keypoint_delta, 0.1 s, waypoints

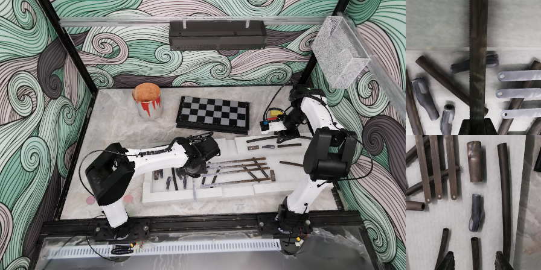R 319 784 508, -20 98 -1, -9 0 100, 36. L -32 849 392, -1 96 27, 100 -1 9, 11. Camera 918, 1 83 55, 100 -1 0

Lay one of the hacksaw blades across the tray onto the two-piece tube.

R499499500501501496500500505 L499500500489501499511501501
